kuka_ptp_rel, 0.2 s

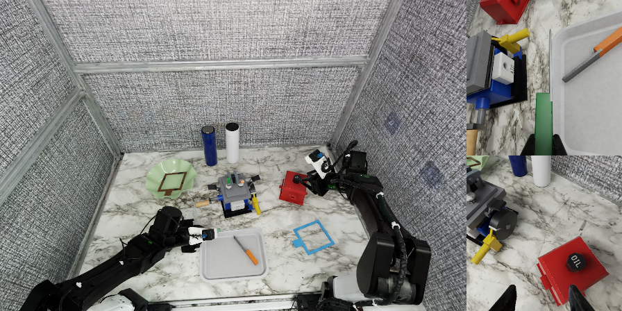R joints -15 82 63 -34 -42 -39, 372 -289 213, 62 52 -59, 63 -77 -1, 44. L joints -31 65 26 -2 25 55, 227 85 115, 37 -72 -59, -88 -7 -47, 14. Camera -124 6 885, 68 -3 -73, -5 -100 -1

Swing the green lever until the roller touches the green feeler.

R: PTP_REL {A1 0.00, A2 -0.05, A3 0.00, A4 -0.05, A5 -0.02, A6 0.01}
R: GRIP(45.3)
L: PTP_REL {A1 2.60, A2 5.54, A3 4.72, A4 -7.69, A5 6.57, A6 4.60}
L: GRIP(0.0)
